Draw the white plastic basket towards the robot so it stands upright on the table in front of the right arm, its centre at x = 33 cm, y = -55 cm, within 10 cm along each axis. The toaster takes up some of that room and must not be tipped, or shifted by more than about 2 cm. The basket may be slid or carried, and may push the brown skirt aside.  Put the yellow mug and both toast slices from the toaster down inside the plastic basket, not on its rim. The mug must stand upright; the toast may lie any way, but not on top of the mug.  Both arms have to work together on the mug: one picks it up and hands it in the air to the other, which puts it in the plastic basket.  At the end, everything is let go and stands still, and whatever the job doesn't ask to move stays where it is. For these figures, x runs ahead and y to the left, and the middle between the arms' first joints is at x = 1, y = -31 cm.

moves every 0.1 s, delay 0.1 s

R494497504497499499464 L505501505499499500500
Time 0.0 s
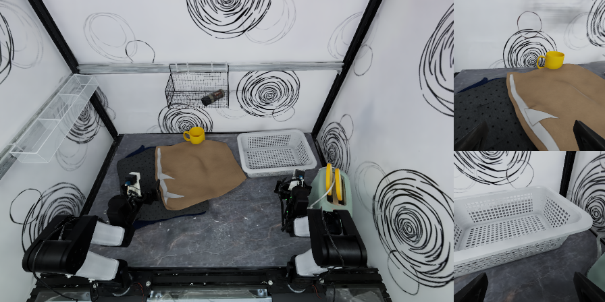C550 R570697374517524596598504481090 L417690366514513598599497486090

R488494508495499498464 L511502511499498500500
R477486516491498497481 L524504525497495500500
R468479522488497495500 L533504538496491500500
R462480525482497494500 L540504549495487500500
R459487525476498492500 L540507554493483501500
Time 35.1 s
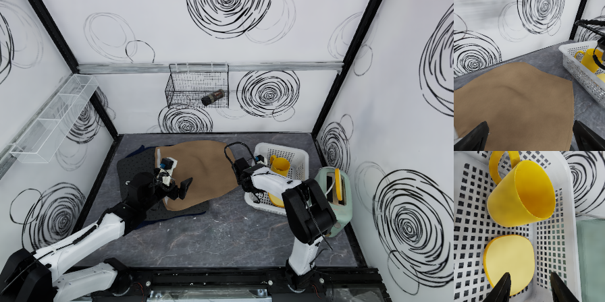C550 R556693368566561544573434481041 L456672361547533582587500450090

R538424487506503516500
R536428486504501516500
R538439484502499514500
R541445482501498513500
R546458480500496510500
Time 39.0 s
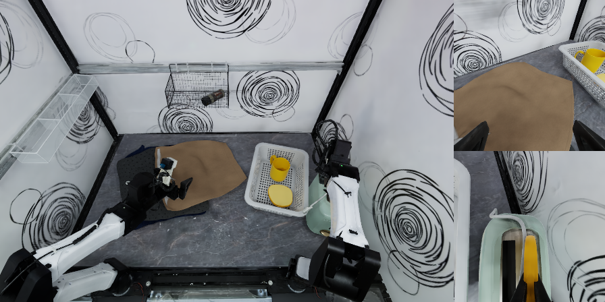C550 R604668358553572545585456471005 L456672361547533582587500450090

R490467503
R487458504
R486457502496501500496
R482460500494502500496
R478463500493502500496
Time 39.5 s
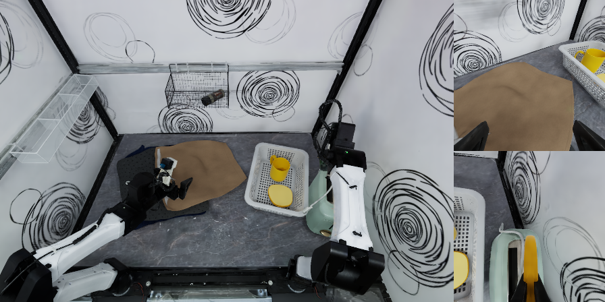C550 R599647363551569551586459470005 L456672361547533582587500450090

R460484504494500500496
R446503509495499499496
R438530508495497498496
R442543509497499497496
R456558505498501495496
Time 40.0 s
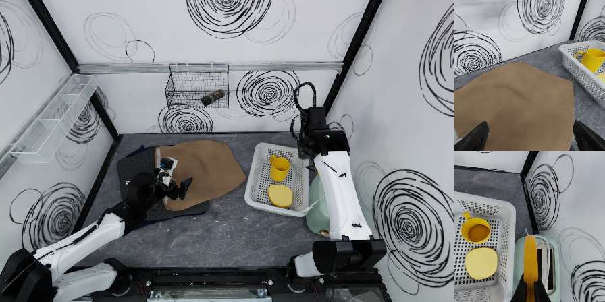C550 R574646368544572554590460481005 L456672361547533582587500450090

R465561504502503493496
R474560505503504489496
R478556508503505485496
R482554512502506482496
R484560513499507479496
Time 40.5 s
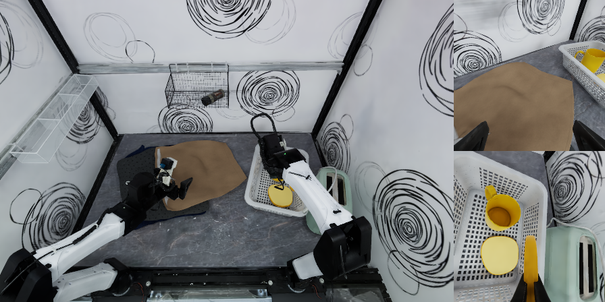C550 R558673368549570551586450486005 L456672361547533582587500450090

R488561510497507479496
R491556507497507479496
R499543504500506484496
R504534501502504488496
R508524498503503491496
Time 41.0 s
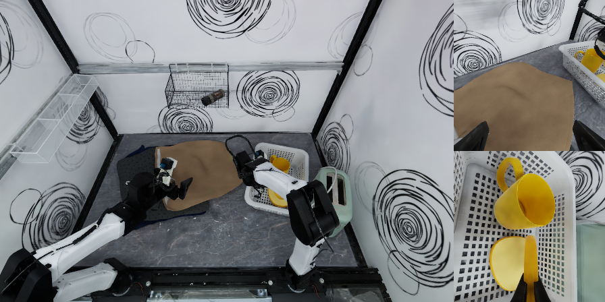C550 R551696371563565544576436486005 L456672361547533582587500450090

R508520499503502492496
R506514499501501492496
R506510498500500492496
R506505497499500492496
R507504495499500493496
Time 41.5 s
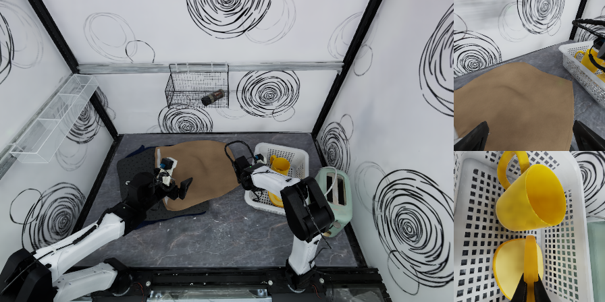C550 R551700372563563545575437482005 L456672361547533582587500450090

R507504494498500492496
R507504494498500492496
R506504495497500493496
R505503496498500495496
R504502497498500497496
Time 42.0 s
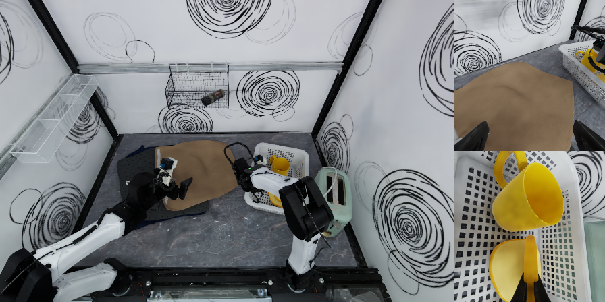C550 R553701371567559545572433482005 L456672361547533582587500450090

R502501498
hold
hold
R499500500499500500540
R498498500499500501540
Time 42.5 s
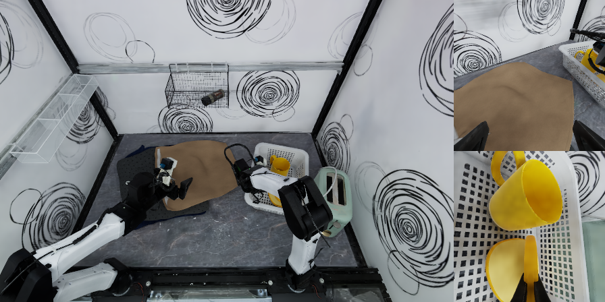C550 R553701371568558545571432482016 L456672361547533582587500450090

R496496501500500501533
R493493503501500501507
R486484506
R479476508502500502500
R479461505506498506500
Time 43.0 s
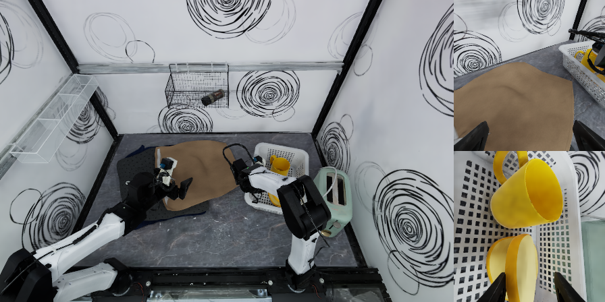C550 R550698372568559545571431484049 L456672361547533582587500450090

R483451499509497509500
R491445492511496512500
R493438492514495516500
R493447494512495516500
R493461496509495513500
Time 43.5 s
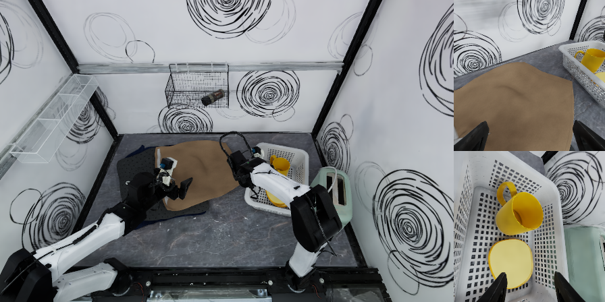C550 R547680370559559555578442478049 L456672361547533582587500450090

R492480499504495508500
R492490501501496506500
R493492501501497505500
R493492502502497505500
R494491502502498505500
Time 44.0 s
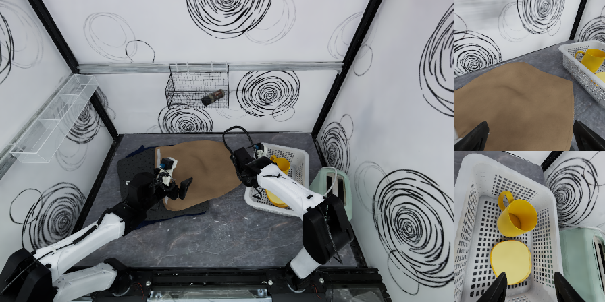C550 R547677369557560557580444479049 L456672361547533582587500450090

R494491502502498505500
R494491502503498505500
R496491502503499504500
R497494501502499502500
R498498502
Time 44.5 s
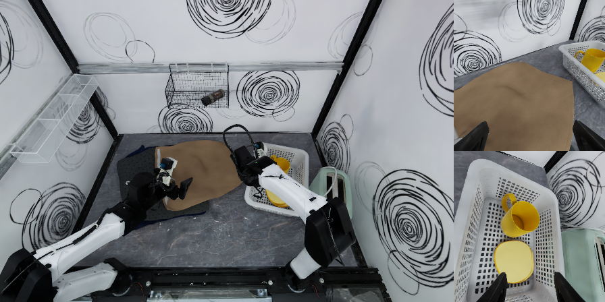C550 R545675369553561559583448480049 L456672361547533582587500450090

hold
hold
hold
hold
hold
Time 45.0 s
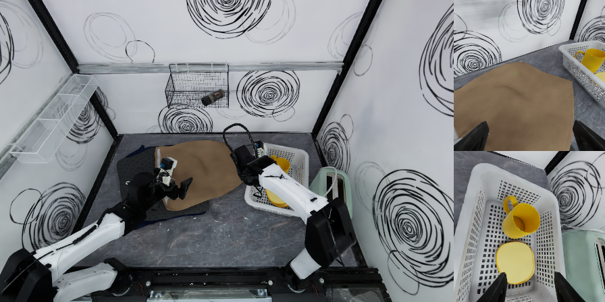C550 R545675369552561559583448480049 L456672361547533582587500450090

hold
hold
hold
hold
hold
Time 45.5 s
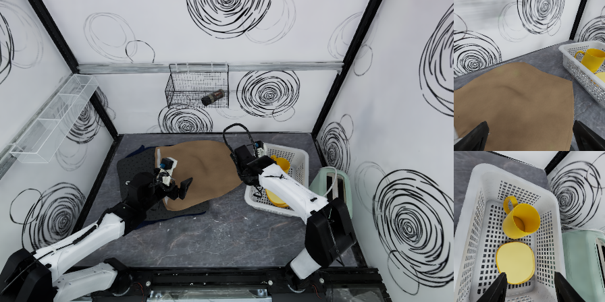C550 R545675369552561559583448480049 L456672361547533582587500450090

hold
hold
hold
hold
hold
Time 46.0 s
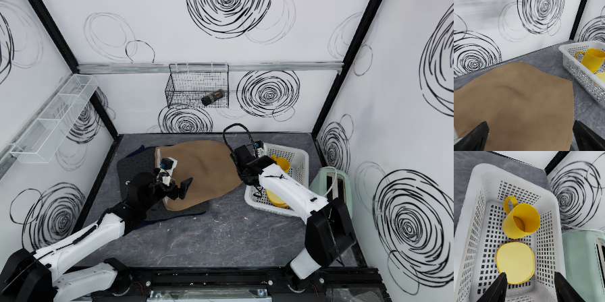C550 R545675369552561559583448480049 L456672361547533582587500450090

done
